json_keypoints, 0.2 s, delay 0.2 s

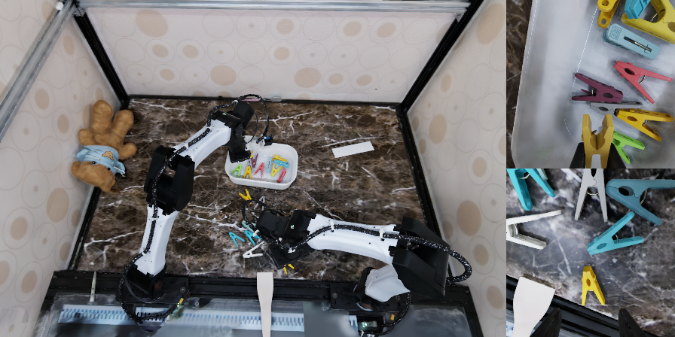R 98 -75 62, -1 3 -100, 45 -89 -3, 53. L 443 66 62, 19 -17 -97, -97 -21 -15, 16. Camera -126 17 961, 50 1 -87, 3 -100 0
{"right": {"points": [99.3, -79.2, 181.7, 81.7, -42.9, 63.0, 114.1, -107.9, 60.5]}, "left": {"points": [420.7, 86.6, 178.4, 426.0, 62.0, 59.7, 460.7, 69.6, 65.1]}}

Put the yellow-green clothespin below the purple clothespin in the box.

{"right": {"points": [98.1, -83.4, 176.1, 81.4, -50.3, 56.2, 114.3, -116.1, 56.0]}, "left": {"points": [426.5, 83.9, 165.9, 439.6, 59.3, 48.7, 458.8, 64.2, 51.6]}}
